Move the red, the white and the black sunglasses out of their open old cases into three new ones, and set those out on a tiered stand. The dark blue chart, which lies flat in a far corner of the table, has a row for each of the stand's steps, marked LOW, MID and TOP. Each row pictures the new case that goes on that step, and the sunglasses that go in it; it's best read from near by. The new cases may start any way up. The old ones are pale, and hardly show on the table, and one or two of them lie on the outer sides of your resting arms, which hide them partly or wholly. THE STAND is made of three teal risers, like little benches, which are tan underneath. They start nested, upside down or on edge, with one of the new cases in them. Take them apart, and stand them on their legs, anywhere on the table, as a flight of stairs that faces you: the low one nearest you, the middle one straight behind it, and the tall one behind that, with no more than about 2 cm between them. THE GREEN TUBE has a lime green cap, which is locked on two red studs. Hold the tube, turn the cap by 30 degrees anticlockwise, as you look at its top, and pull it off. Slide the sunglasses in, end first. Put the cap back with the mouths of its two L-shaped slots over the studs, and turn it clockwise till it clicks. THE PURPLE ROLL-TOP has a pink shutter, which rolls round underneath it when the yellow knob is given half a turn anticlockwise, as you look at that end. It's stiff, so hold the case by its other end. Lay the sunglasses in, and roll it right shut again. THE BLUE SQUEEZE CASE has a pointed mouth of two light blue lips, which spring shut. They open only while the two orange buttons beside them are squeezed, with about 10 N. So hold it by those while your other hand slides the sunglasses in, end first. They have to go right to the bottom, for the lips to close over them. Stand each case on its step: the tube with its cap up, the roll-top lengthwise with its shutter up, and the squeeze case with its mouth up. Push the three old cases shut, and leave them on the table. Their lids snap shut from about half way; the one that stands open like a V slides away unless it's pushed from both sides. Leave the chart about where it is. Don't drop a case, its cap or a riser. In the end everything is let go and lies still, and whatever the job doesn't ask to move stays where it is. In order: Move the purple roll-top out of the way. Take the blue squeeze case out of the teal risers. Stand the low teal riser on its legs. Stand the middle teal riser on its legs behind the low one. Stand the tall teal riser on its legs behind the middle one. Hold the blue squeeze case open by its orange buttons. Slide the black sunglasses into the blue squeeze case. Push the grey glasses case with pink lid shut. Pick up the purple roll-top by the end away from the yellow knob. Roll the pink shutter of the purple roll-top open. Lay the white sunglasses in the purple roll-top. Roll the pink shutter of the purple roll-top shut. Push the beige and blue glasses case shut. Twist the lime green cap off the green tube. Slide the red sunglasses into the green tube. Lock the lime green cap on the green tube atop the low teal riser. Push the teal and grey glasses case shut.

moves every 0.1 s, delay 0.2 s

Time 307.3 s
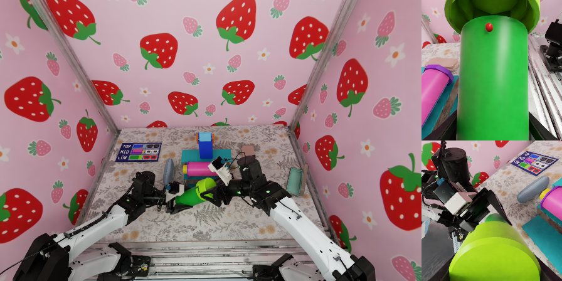C550 R497663325412545515537545581075 L481683324595528512509511401066

R511496499502497515490 L498506500497499502490
R509500499502498514490 L498508501496498503490
R506501500501499511490 L498508501496498503490
R504502501501499508490 L498508501496498503490
R505504501500500506490 L498507501497498503490
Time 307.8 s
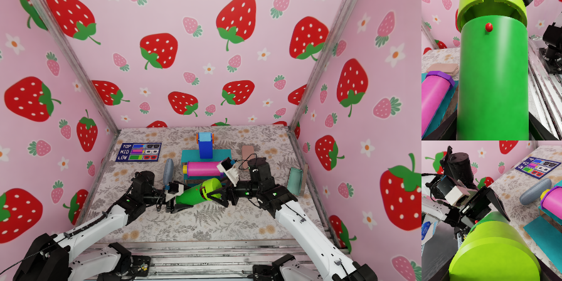C550 R501663324407534514530548582075 L481683324596527511508511401066

R506506501499501505490 L498505502498498502490
R505506501498501503490 L498503503
R503505501 L499501503
R502503501
R502504501
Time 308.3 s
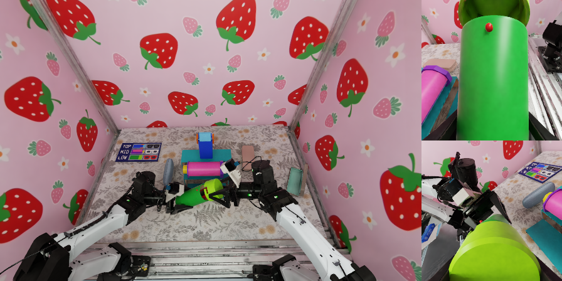C550 R502664324406530513527549583075 L481684324595530511509508401066

R503505501
R503505501
R502504501
R501503501
hold
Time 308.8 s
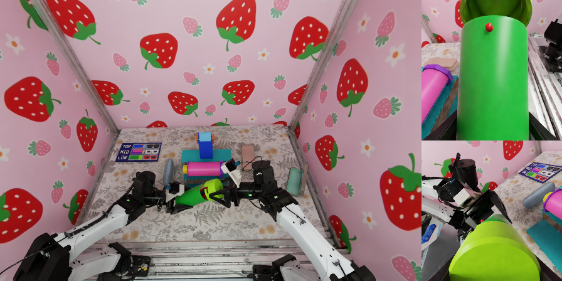C550 R502664324406530513528550582075 L481684324595530511509508401066

hold
hold
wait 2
R498503501501501501490
R495505502
R494507502
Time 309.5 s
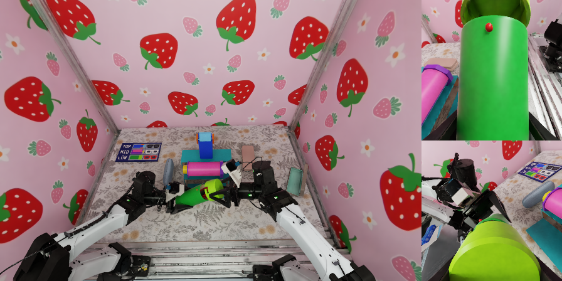C550 R502665325405530514528551582075 L481684324595530511509508401066

R493505503
R493505503
R492507502
R492509502
R491512501499501499490
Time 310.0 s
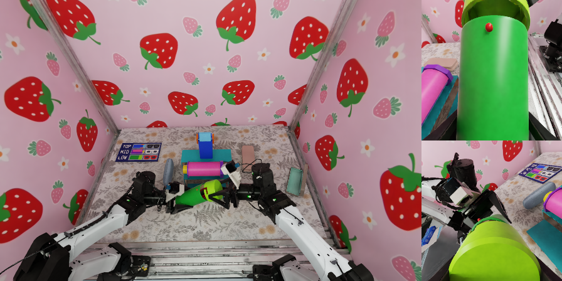C550 R501666324405527514527551582075 L481684324595530511509508401066

R493510502
R495507504
R497505505
R497505504
R497506504
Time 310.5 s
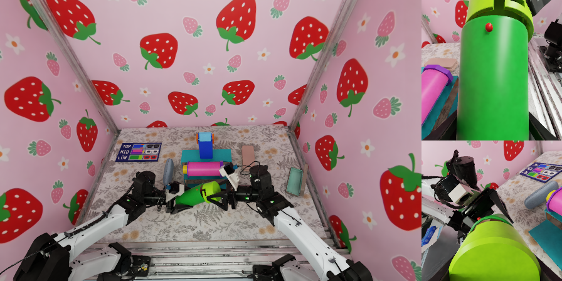C550 R500668324405527514526551582075 L481684324595530512509509401066

R497506504
R497505503
R498503502
hold
hold
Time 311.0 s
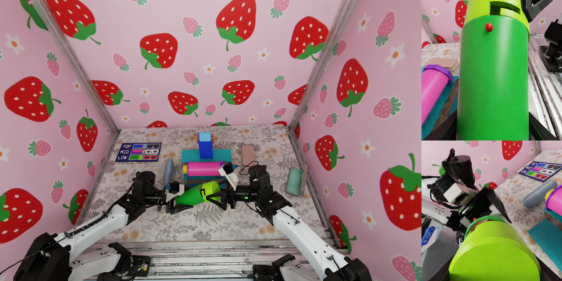C550 R499669324405528514528551581075 L481684324595530512509509401066

hold
R498500501
R496498501
R494497501
R493495501
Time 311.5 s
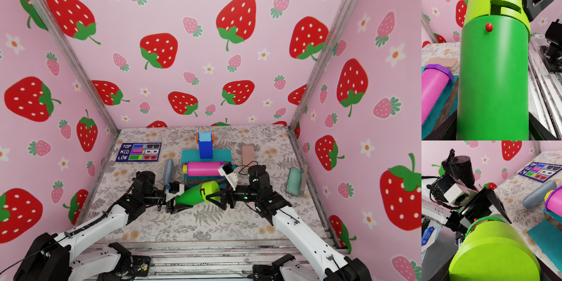C550 R499669325405528515528551581075 L480684325595530512510508401066

R493494501 L501498498
R493494500 L501498498
R496500498498499494490 L502498498
R498505496497499489490 L501497498
R501505497497500486490 L501498498
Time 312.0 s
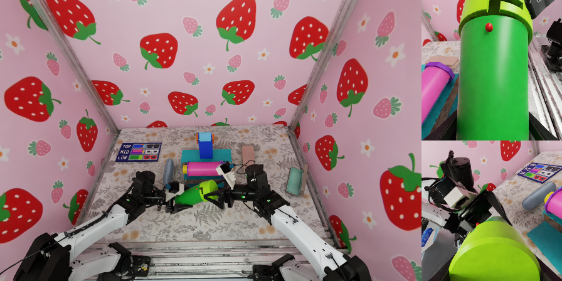C550 R496668325406529515529550581075 L480685325594530512511508401066

R503505497498500486490
R502504499498501487490
R501502500498501488490
R501503500498502491490
R501503501497502493490
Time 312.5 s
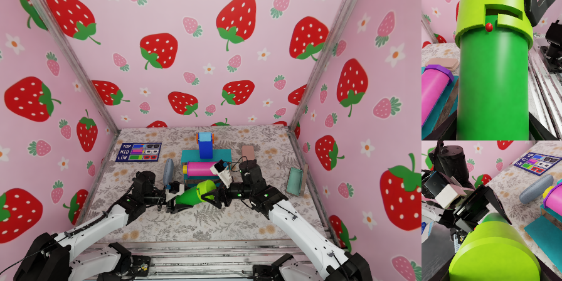C550 R495668325411542515536547581075 L481684325595529512510509401066

R500503501497503496490
R499504501496504497490
R498505500496503498490
R497506500496503498490
R497505499497502499490
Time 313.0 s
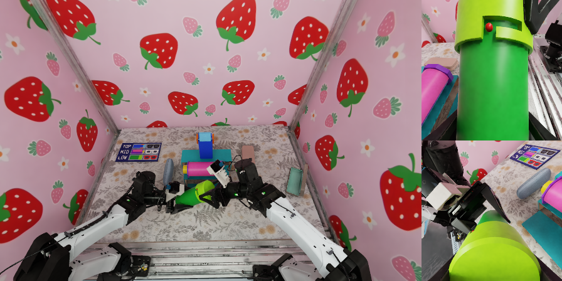C550 R494669325413547516540547579075 L481685324595530512510508401066

R498505499
R498504499 L501497500
R498504499 L501497500
R498504499 L501497500
R498504499 L501497500
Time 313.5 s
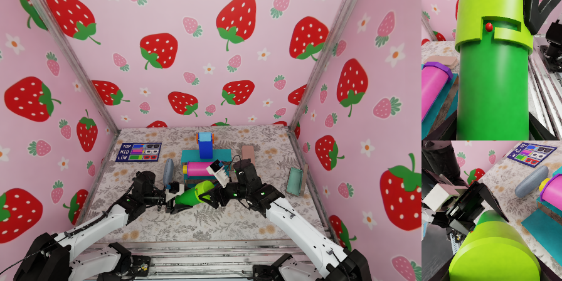C550 R494670325414548517542547577075 L480685324594531512510507401066

R498504499 L501497500
R498504499 L501497500
R498504499494503500490 L501497500
R498503499489507500490 L501497500
R499503499484512500490 L501497500
R500502499481514500490 L502496500
R500501499479517500490 L502495500503501499490
R500499499478518500490 L502495501504500499490
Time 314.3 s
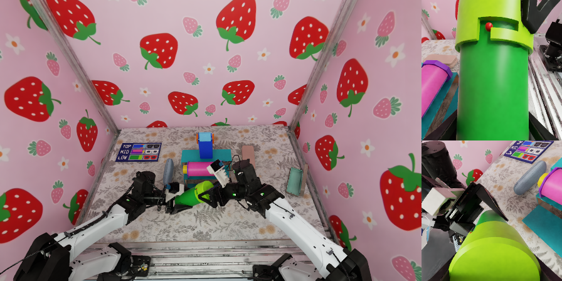C550 R493670325415550518547555569075 L480686324594531511510506401066

R501499500478519500490 L502494501504500499490
R501499500478519500490 L503494501503500498490
R501499501479518500490 L503494502503500498490
R501499501480517500490 L503494502503500498490
R501500501486512500490 L502495502503500499490
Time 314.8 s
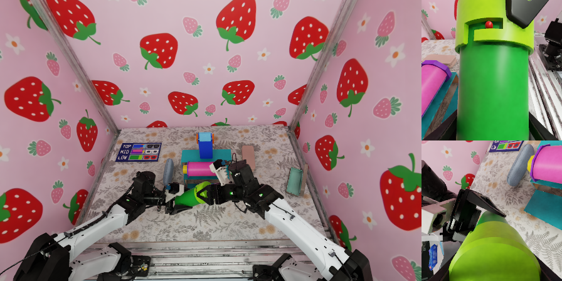C550 R493670325420556522559568543075 L480685324594531511509507401066

R502501501491508500490 L502496501
R502501501494505500490 L502496501
R501501501494504500490 L502496502
R501501500494504500490 L502496502
R501501501494504500490 L502496502
R501501501495504500490 L502496502
R501501501495504500490 L502496502
R501501501495504500490 L502496502503500499532
R501501501495504500490 L502496502503500499532
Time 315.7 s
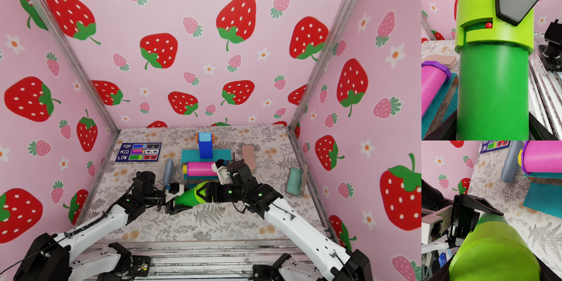C550 R493670325422558524562571534075 L480685324594531511509506401066

R501500501495504500490 L501496502502500499527
R500493500 L497505502498498502500
R499487500502499503490 L496512501495498504500
R498486500504498503490 L496513500494498504500
R498487500504498503490 L496513500494498504500
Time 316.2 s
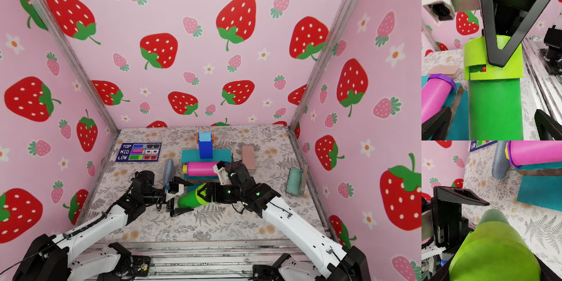C550 R494674325425562523566571524075 L482681324596527511508513401096

R498489500504498503490 L497511500495498503500
R498491499503498503490 L498509501497498502500
R498492499503498502490 L491507498497500502500
R498494500502498502490 L483506495497501502500
R501497502502497495490 L478502492497502502500
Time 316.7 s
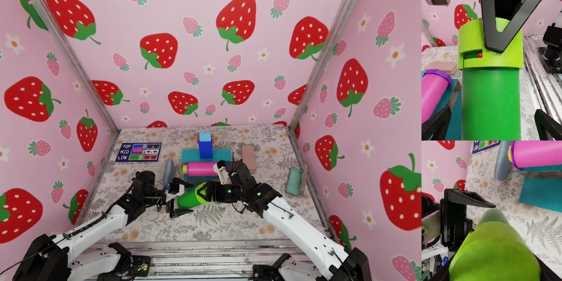C550 R494671325424561524565571526075 L480683324595530512509509401096

R505501503501496489490 L478496488499504500500
R507505509501494481490 L479493485499505499500
R509517514499494473490 L479491485499506498500
R512529517498494467490 L476486490501504498500
R515535517497494463490 L473481495503503497500
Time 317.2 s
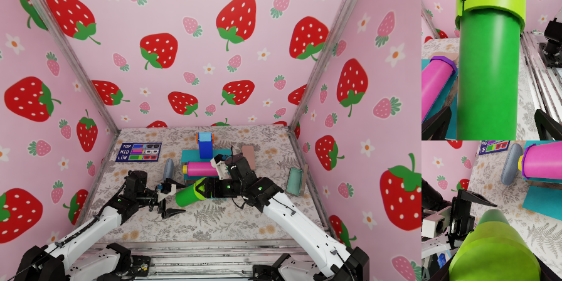C550 R492664328427564524568564536075 L471684323594532513511506401096

R517536517498494460490 L481484495503503497500
R517535518498493458490 L492489491502505497500
R517535517499493459490 L501495488500506498500
R518536516498493460490 L502494490500505498500
R518537514498494463490 L503493493501504497500
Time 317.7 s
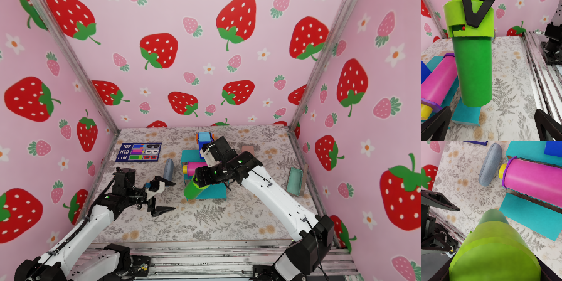C550 R490667340452584523582534546075 L463681324594532515513508401096

R517536514498495466490 L503492494501504497500
R516537509497496471490 L502493496502503497500
R515537505496498475490 L502494497501502498500
R516531498496499480490 L501496498
R516525495496500484490 L501498499
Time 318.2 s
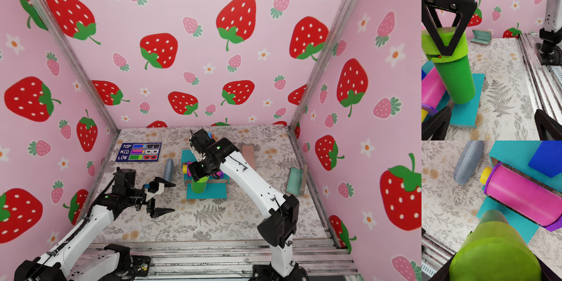C550 R488675348474594524584509554075 L464679322595530512510509401096

R516520494496501487490
R515519494495501488490
R515519494495502489490
R515519494495502489490
R513518494495501490490
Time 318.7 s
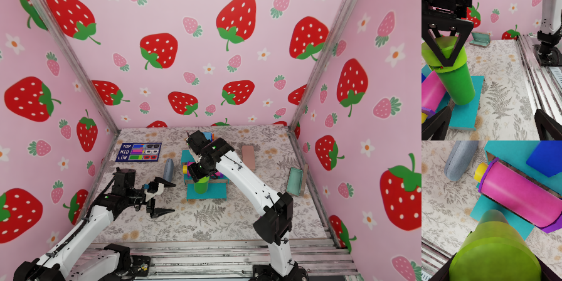C550 R489676348479595524584505554075 L464679322595529512509509401096

R510515495496501492490
R506510496497501495490
R503505497
R501502498
R501502499
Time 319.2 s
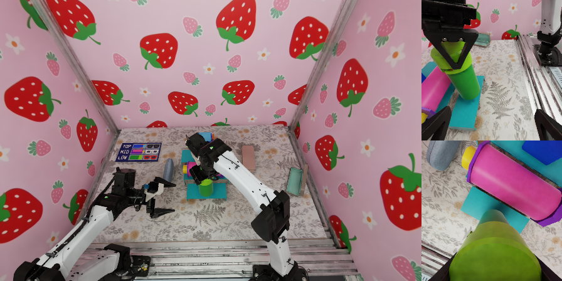C550 R492680347486597522584500553075 L464679322595529512509509401096

hold
hold
hold
hold
hold
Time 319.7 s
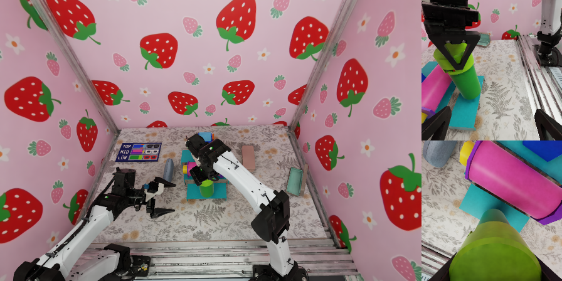C550 R492680347487597521585500553075 L464678322595529512510509401096

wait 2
R499502506501500502490
R498505511502500503490
R498506513502500503490
R498506512502499503490
R499506511502499503490
R500507508
R499505507
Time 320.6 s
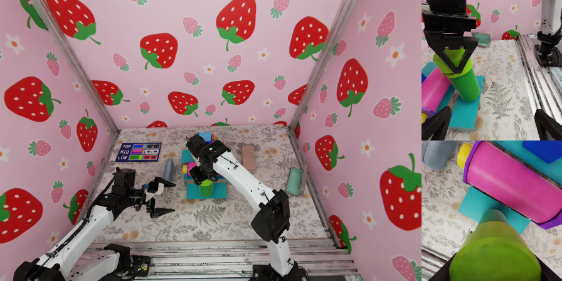C550 R492684349487597522585500553075 L464678322595529512510509401096

R499502506502499503490
R499502506502499503490
R501502504
R501498504
R501498503
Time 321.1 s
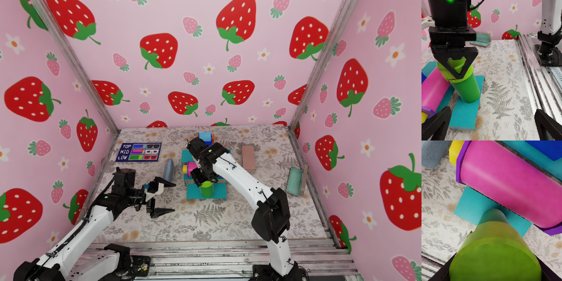C550 R492687350487597522585500553075 L464679322595529512510509401096

R500498503
R500497503
R500497503
R500498503
R500498502
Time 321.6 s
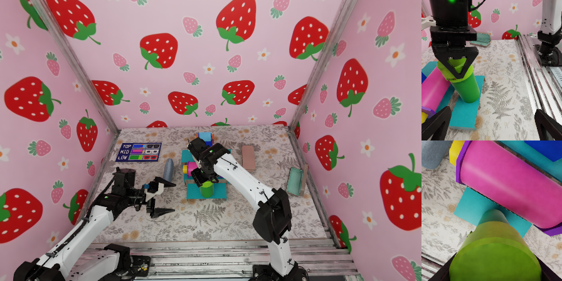C550 R493687350486597522585500553075 L464679322595529512510509401096

R499497502
R499497501
R500498501
R500498501
R500498500
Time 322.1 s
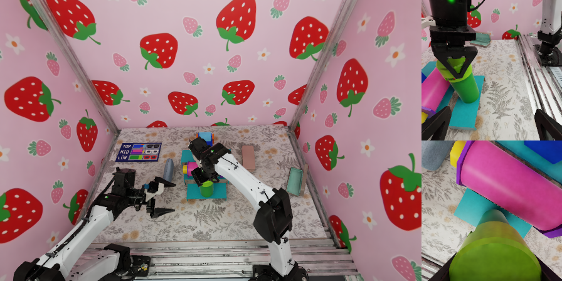C550 R493687350485596523584501554075 L464679322595529512510509401096

R500498500
R500498500
R500498500
R500498500
R500498500
R500498500
R500498500
hold
hold
R500498500
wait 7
R500501499
R500503499
R500503499499500499523
R500503499499500499523
R500503499499500499520
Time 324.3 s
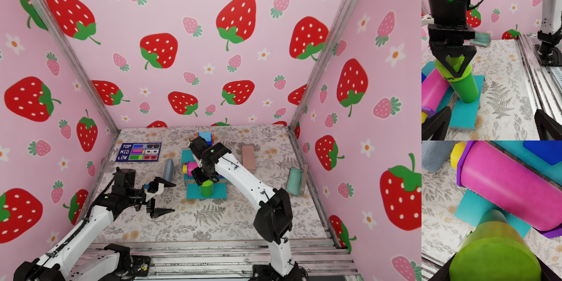C550 R493687350485596523584501554076 L464679322595529512510509401096

R501506498
R501508497
R501507497
R501507497
R501507497
R501507498
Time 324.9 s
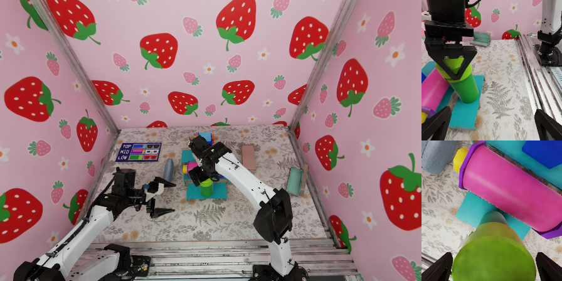C550 R492686351484596523584501554096 L464679322595529512510509401096

R501507499
R504500496
R506493492497500497500
R507486491497500498500
R506479492
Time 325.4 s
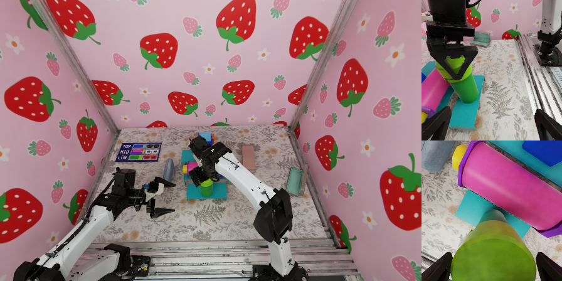C550 R494685349486597521584501554096 L464679322595529512510509401096

R506475492499501499500
R506473490
R508470492
R509471493499503498500
R514474498501507497500
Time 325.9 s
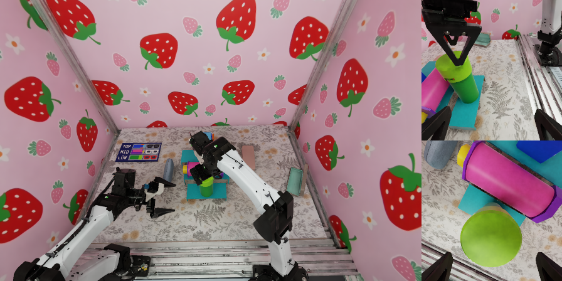C550 R495673347484596523585501553096 L464679322595529512510509401096

R520477503503512496500
R538482506506520494500
R552483510509527492500
R570487513513535491460
R580482514518539492460
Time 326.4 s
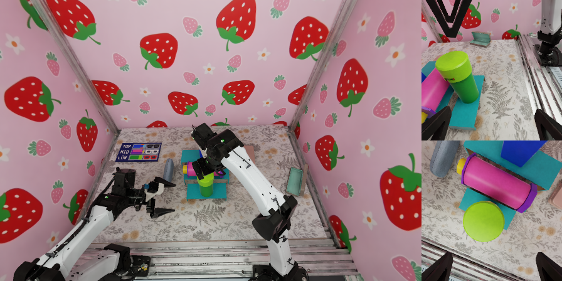C550 R502666348491596528591496542096 L464679322595529512510509401096

R585485515521541492460
R583488519524542493460
R582496520524542492460
R581500521524542491473
R581502521524542491489
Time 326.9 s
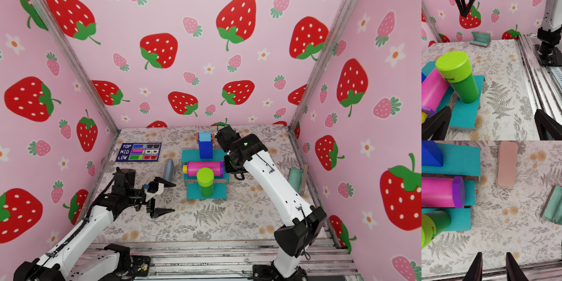C550 R534666351520590540598481493011 L464679322595529512510509401096

R582502520525542491500
R583504518525542490500
R583505517525541489500
R582507516525541488500
R583509515525541488500
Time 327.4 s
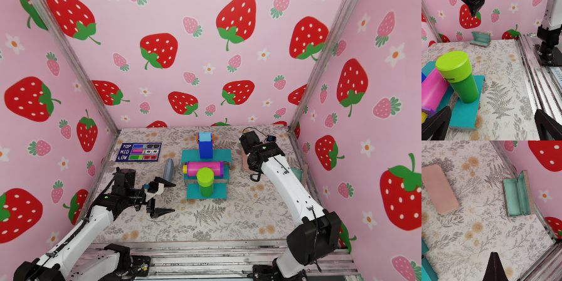C550 R566674356551578537578477442000 L464679322595529512510509401096

R582514515524541487500
R582521514522542487500
R580528513519541486500
R580531511519540486500
R571531510517535487500
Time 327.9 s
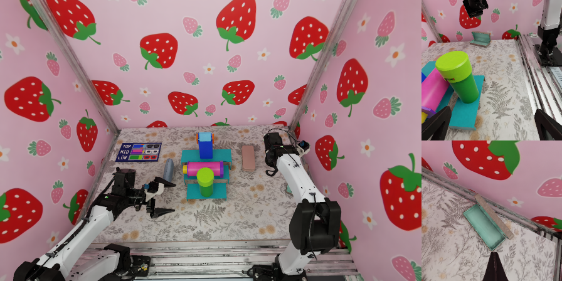C550 R601686361576564515530486406000 L464679322595529512510509401096

R562526511516530487500
R544520510513521489500
R530518507508515491500
R517508504505508492500
R511500504504505493500
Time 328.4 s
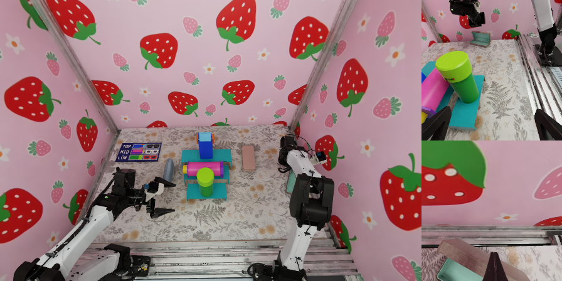C550 R619700363582558497500495400000 L464679322595529512510509401096

R508494503504503493500
R508493501502503494500
R508494500502503494500
R507494500501503495500
R506495500501502495500
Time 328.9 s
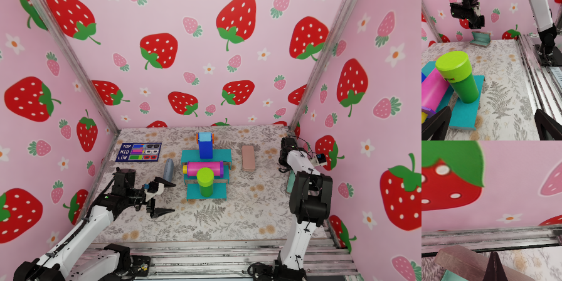C550 R620701364583556497497498400000 L464679322595529512510509401096

R504497501500501497500
R502499500
hold
hold
hold
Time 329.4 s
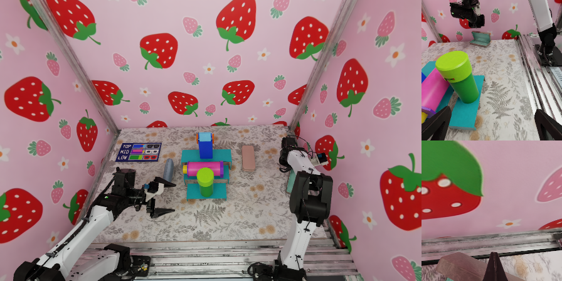C550 R622699364585553495495499400000 L464679322595529512510509401096

hold
R499509502501500500500
R499517503
R498522502
R497524500
R497522497
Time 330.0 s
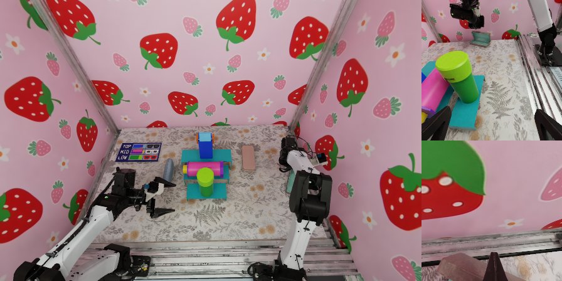C550 R622703365585553496495500400000 L464679322595529512510509401096

R496521496499500501500
R496515496
R496511497
R492509498
R487509499
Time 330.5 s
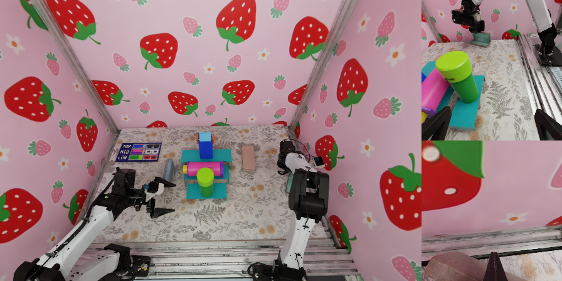C550 R622707365585553496495500400000 L464679322595529512510509401096

R484510500
R481511501497500501500
R475515505497499502500
R472518506497499503500
R471523506497499504500
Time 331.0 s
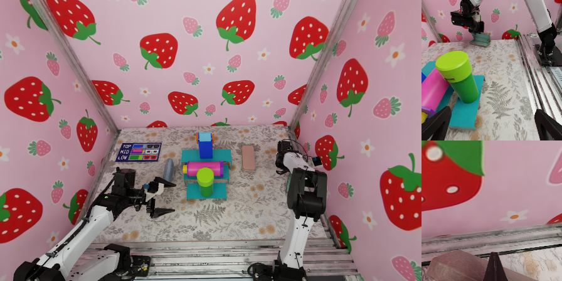C550 R618707367587550495493502400000 L464679322595529512510509401096

R472527504495499505500
R478512499494499505500
R484492496495499504500
R488476498498500504500
R489470501501499503500
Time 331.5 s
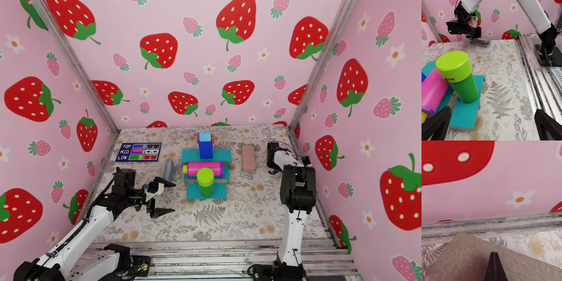C550 R612712369586550495494499400000 L464679322595529512510509401096

R490477500501499503500
R490486496500499503500
R491489496500499503500
R491489497500499503500
R491489498501499503500
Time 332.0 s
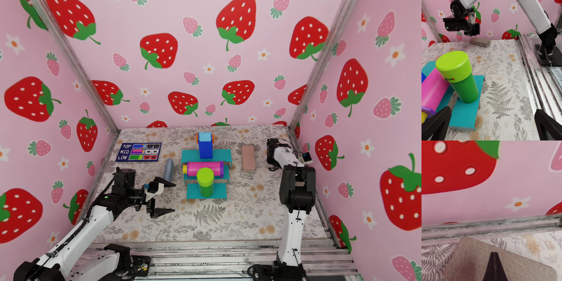C550 R612707370586550494494499400000 L464679322595529512510509401096

R491490498501498503500
R492491498501499503500
R495493498
R498499498
R499503499
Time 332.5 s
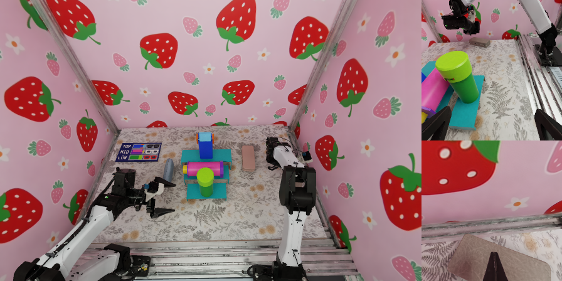C550 R610704370585552495495500400000 L464679322595529512510509401096

R500503500
R500503500
R501502501
R501502501
R501502501
R501502501
R501502501
R501502501
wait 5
R500502500
R500502500
R487491492498501500540
R473480483496502500540
R456467481496502500540
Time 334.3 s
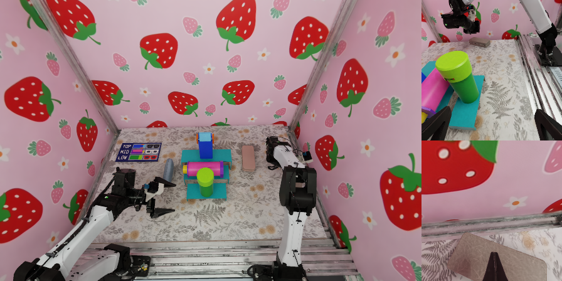C550 R608703369585553495494500400027 L464679322595529512510509401096

R446459481496501500540
R450461486498501500540
R458468488498500501530
R477484486496502501514
R491495485494502501506
